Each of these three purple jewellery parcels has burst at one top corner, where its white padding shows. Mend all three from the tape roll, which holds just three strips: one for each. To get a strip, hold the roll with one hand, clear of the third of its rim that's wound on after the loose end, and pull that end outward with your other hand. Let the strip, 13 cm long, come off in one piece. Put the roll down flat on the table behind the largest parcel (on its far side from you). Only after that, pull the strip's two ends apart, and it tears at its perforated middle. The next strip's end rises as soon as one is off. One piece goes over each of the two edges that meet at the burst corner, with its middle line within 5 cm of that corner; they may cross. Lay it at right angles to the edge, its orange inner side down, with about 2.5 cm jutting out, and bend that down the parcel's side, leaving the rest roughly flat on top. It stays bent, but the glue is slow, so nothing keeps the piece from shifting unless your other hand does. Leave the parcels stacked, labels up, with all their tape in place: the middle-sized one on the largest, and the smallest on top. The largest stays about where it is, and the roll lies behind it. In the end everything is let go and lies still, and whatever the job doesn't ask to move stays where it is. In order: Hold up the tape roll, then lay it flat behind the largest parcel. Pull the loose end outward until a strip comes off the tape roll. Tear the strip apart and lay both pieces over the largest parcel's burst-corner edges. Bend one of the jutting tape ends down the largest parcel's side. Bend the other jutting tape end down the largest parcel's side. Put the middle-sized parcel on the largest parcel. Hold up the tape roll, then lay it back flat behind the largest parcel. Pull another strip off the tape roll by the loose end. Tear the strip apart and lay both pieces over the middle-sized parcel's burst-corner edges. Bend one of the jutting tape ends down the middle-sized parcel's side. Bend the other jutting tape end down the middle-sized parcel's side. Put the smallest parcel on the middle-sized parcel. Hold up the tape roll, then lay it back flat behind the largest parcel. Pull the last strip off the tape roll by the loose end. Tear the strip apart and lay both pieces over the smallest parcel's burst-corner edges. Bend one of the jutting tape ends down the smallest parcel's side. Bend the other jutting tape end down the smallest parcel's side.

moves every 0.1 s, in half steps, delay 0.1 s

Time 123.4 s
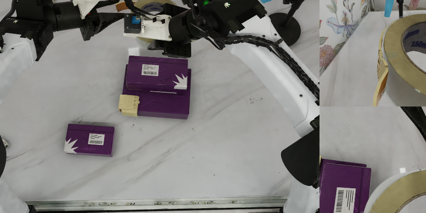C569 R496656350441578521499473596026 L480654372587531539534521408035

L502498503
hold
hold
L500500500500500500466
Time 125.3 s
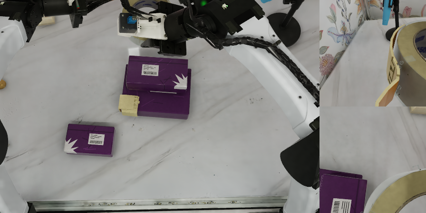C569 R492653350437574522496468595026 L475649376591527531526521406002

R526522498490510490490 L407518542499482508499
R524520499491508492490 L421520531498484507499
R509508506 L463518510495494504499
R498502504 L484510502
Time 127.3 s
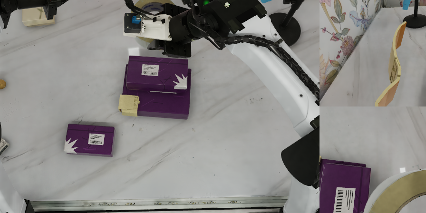C569 R497656350441578522500473596026 L459652384587530539534521408002

hold
R510478503505500504490 L489504498504494502499
R519456506510502507490 L475506496506486505499
R525428507517500510490 L477504479512480509499
R530410510522500513490 L484484465520474513499
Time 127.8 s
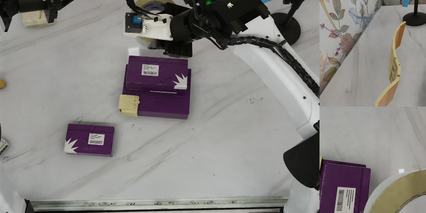C569 R497653350440577523500471596026 L458656383586531540535520408002

R532402513525500514490 L493454460531472515499
R522426513518500511490 L498440477532478513499
R520422513520500510490 L508444474534478512499
R521420512520500510490 L525458459531478512499
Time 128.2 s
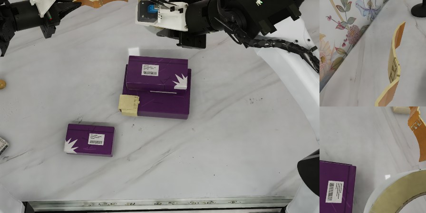C569 R502641350436570530502462592026 L456655376580532550542529414002

R528408511524500512490 L536470438530478510500
R526422508518500511490 L526458458529480509500
R532418509518502511490 L521448462535480507500
R531418512518504511490 L521452457535478504500
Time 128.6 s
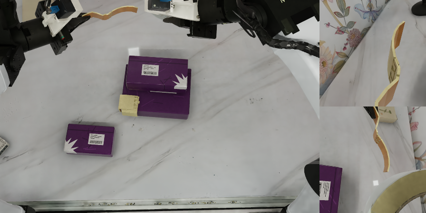C569 R505630351432563537505454588026 L462654366576531557544539419002

R536416515521506512490 L528462437534478502500
R531434512517504510490 L524458455530482500500
R527450527510508510490 L519448459534482499500
R524462542507512512490 L515450454535480497500
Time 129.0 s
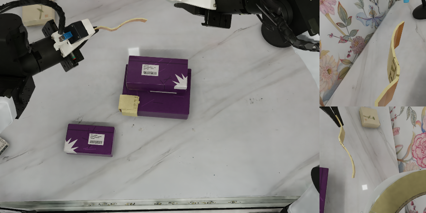C569 R510620353430557543509447584025 L467652356573526563546549426002

R526474558502518513490 L521460435535480494500
R519490556500516510490 L518458450531484495500
R506518568492518509490 L513448453534482489500
R494544579486518508490 L510448450535482487500
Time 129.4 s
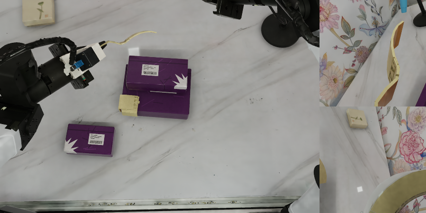C569 R515615356430553548517446583025 L472650346572518567548558434002

R489566593480520507490 L514454432536482485500
R493562582484518505490 L511450447532484486500
R494564576484518505490 L504440452533484481500
R491562572485520504490 L500440450535482477500
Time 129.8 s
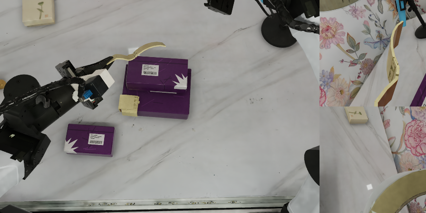C569 R513624363432556546522456587025 L477647335571507570550564442002

R487570577484522505490 L504444432535484474500
R491564569487518502490 L499446448528486477500
R489578566483518500490 L492434456528484474500
R486582562482520499490 L491432454527484470500
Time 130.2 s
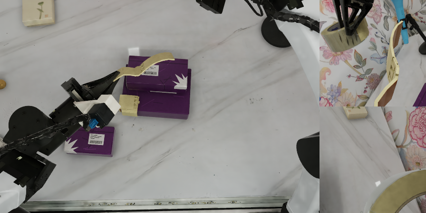C569 R511633370433560545529465589025 L481642325570492571556568452002

R483590565482520499490 L496438441528486467500
R487578560486518498490 L491448454521488472500
R486584555485518496490 L480450473518486474500
R482588550485518496490 L475454483515484476500
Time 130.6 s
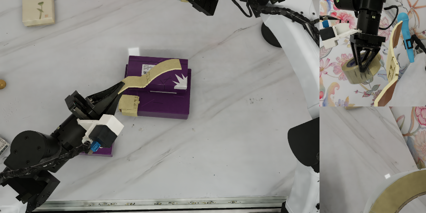C569 R511642374436564544534472590025 L485638317570481568560567457002

R475596551482518496490 L480462483512486479500
R479584545485516496490 L481468484510488483500
R478596541484516495490 L478472491509490486500
R480594540484518495490 L476478495506490488500
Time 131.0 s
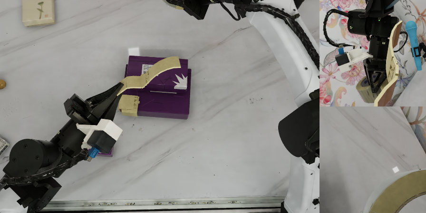C569 R508653378439568541538480590025 L485635315568475569565565461002

R477598539484518495490 L478482497504490489500
R481588534486516495490 L480486497504490492500
R478596531484516492490 L480488497504490492500
R476600528484518492490 L483488497504492492500
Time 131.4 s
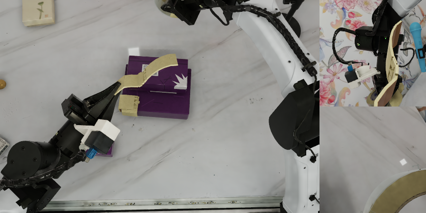C569 R505663380442572538543486589025 L483634315566472570566565463002

R471608529483518490490 L490492500502496493500
R476592525487516492490 L494494499
R473590520488514491490
R467588517492516489490
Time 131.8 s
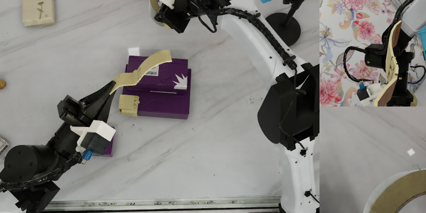C569 R501676381446577534547494588025 L481632315563469571570563466002

R462590516492516489490
R465608516494514489490
R474618515496512491490
R490596517498510491490
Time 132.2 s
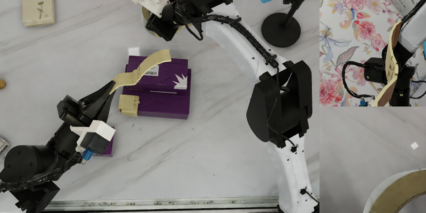C569 R495684380449579533549495587025 L481632315563469571570563466002

R503592520498510491490
R504590522500510493490
R504582519498508494490
R505578514497508492490
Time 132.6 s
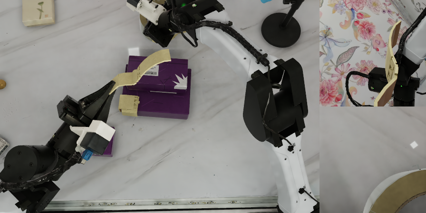C569 R494692381449579534550494587025 L481632315563469571570563466002

R507566512497508492528
R507556510497508492528
R507552510497506492524
R514560499490506490500
